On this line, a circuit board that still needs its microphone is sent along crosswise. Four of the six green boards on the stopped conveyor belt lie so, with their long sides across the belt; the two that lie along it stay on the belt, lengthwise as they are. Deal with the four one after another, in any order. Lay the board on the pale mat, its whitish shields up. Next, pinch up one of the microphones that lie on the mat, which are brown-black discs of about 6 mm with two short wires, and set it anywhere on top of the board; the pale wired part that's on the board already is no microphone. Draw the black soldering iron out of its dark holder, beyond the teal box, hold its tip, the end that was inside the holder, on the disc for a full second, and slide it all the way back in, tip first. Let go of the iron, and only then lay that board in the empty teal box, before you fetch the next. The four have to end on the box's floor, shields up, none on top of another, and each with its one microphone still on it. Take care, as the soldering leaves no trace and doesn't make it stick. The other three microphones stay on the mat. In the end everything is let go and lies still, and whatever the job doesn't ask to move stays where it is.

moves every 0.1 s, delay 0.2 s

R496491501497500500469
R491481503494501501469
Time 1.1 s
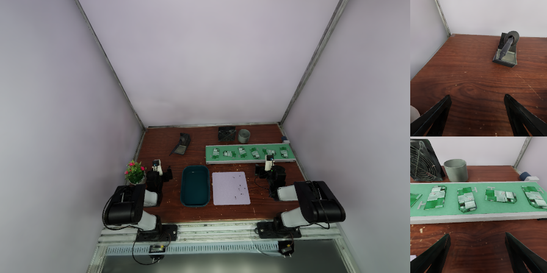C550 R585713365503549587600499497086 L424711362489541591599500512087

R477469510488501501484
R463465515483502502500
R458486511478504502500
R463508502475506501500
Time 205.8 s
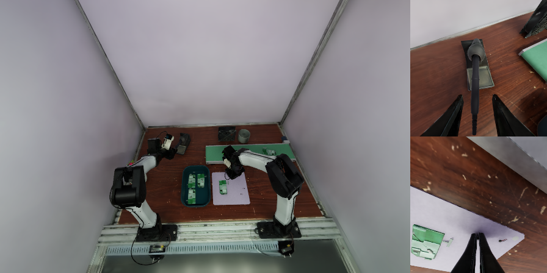C550 R537725350500600500588500548003 L440702391532564570591500458047

R464471478503507504497
R462476478504507504497
R468483481504508504497
R479488488503508503497
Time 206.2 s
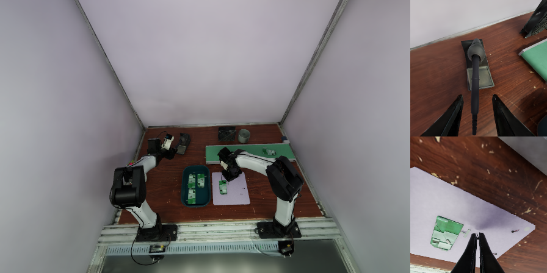C550 R528720344499600501588500547003 L440702391532564570591500458047

R483490492503508503497
R484491494503507503497
R483493493503506504497
R486493495503505503497
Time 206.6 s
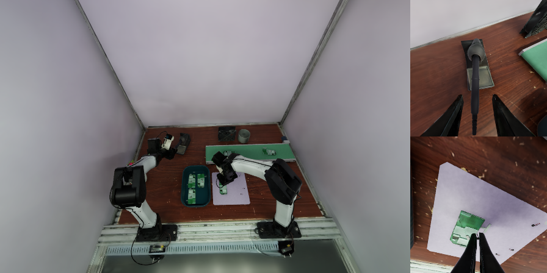C550 R523720339499600501590500543003 L440702391532564570591500458047

R492496498502504502497
R497499500500503501497
R498500501
R498502500500502500497
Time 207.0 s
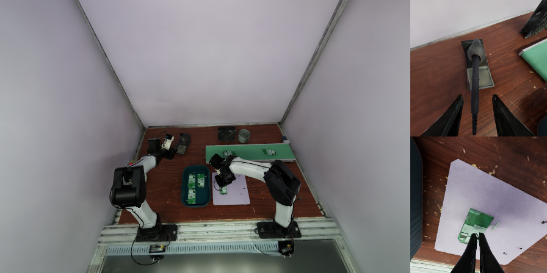C550 R521720337499600501591501541003 L440702391532564570591500458047

R499505500499502499497
R499506499
R499505499
R499503500500502500497
R499503500
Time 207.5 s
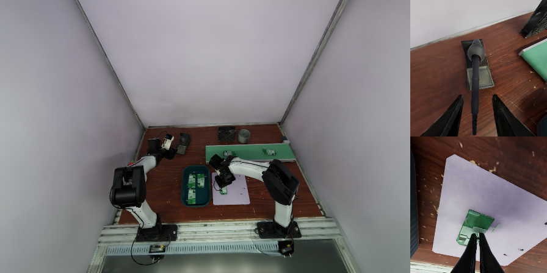C550 R521722337500600500591500541003 L440702391532564570591500458047

R499503499
R500502499
R500502499
R500502498
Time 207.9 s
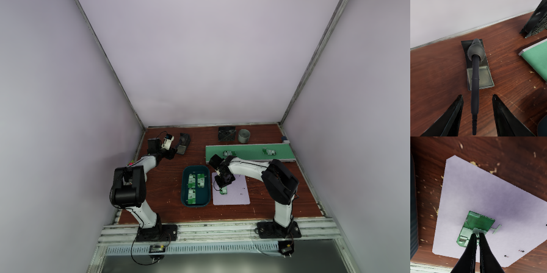C550 R521722337500600500591500541003 L440702391532564570591500458047

R500502498
R500502498
hold
hold
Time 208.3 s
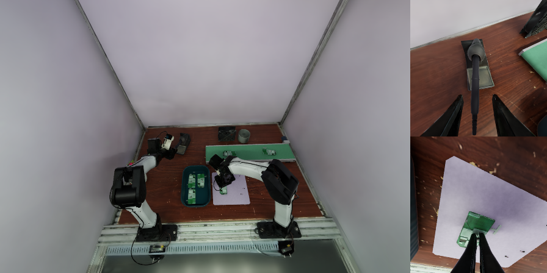C550 R521722337500600500592500540003 L440702391532564570591500458047

hold
hold
hold
hold
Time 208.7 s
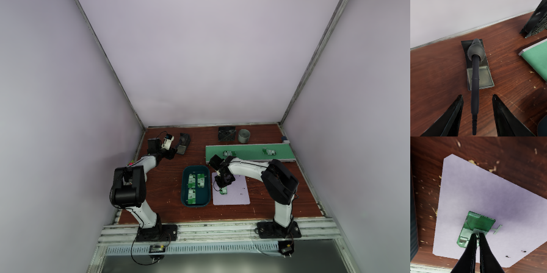C550 R521723336500600500592500539003 L440702391532564570591500458047

hold
R500500500499500499514 L500500500500500501485
R500500500499500499514 L500500501500500501485
R500492501500500500511 L501504503500499500491
R498482502 L502509506
R507470500501502501500 L504515510
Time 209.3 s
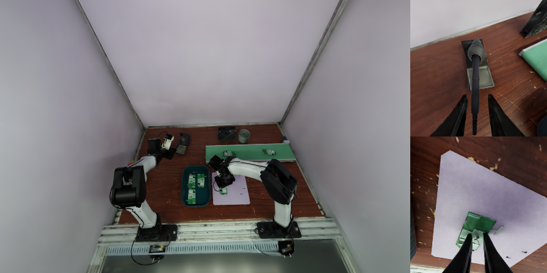C550 R521724336501600499592500539016 L440702391532564570591500458032

R516459499502504502500 L506518513
R516462499502504502500 L506511511
R525468497502506502500 L506505510503500500500
R537480494501509501500 L507500510504500500500
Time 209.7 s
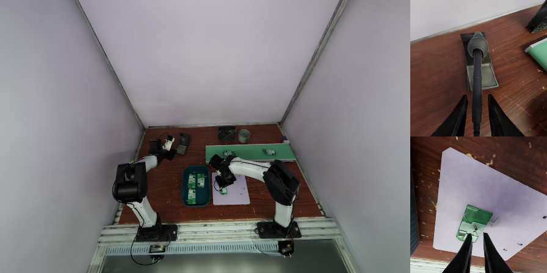C550 R523717335500600500592500538016 L440710393531566568591499459032

R541486492500510500500 L506501509503500500500
R543485491501510501500 L506501507
R540484493503510502500 L505499505
R537486493503509502500 L504496504
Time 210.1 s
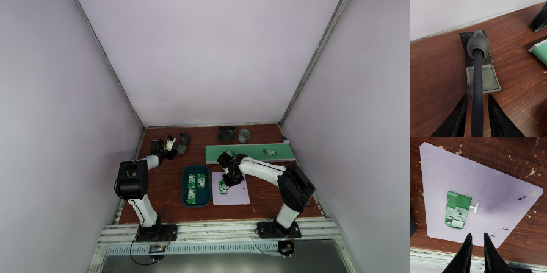C550 R534713334500600500595500530016 L440711395531565569591501458032

R537486494503509502500 L505496504
R534487494502508501500 L505497503
R533488493502507501500 L504498502
R527489494502505501500 L502499501
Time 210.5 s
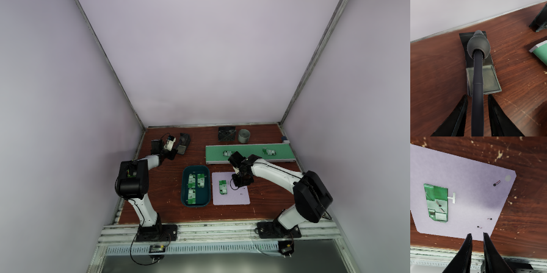C550 R546711332499600502598501519016 L441710396531565570591501458032

R523491494501503500500
R519492495501502500500
R517493495
R515493495501501500500
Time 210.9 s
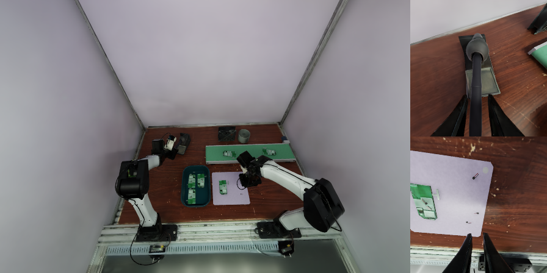C550 R553709330499600503599501512016 L441710396531564570591501459032

R514493496
R513493497502500501500
R513494497502500501500
R513493496502500501500
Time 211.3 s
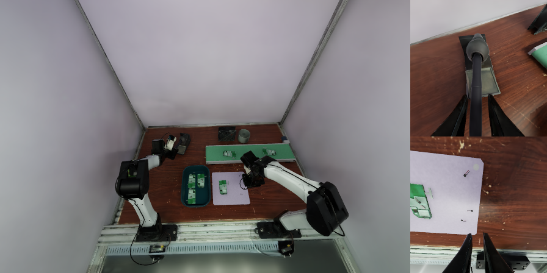C550 R556709330499600503599501510016 L441710396531564570591501459032

R509494497
R506495498
R504496498
R503496498
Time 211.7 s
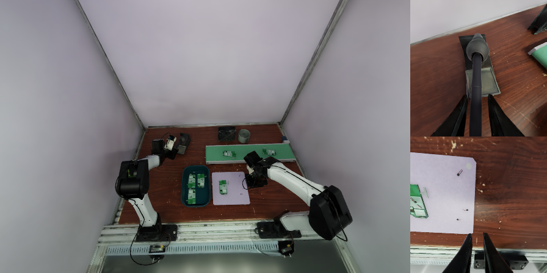C550 R559708329499600504600501509016 L441710396531564570591501459032

R503496498
R503495498
R503496498
R502497499
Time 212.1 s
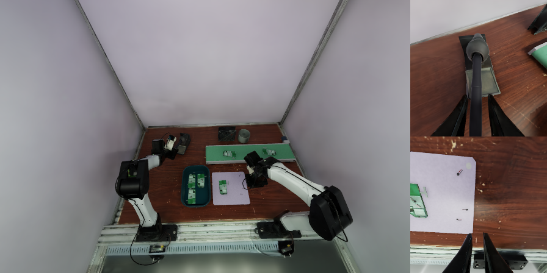C550 R559708329499600504600501509016 L441710396531564570591501459032

hold
hold
hold
hold
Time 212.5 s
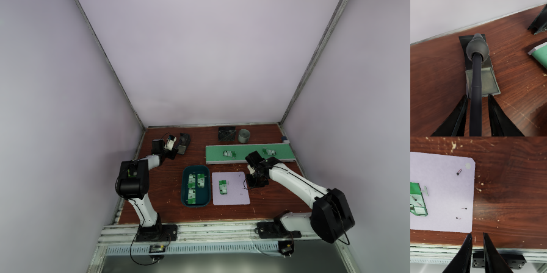C550 R560707329498600504599501510016 L441710396531564570591501459032

L500501500500500500468
L500500500500500500468
L500501499500500500485
L500501499500500500485
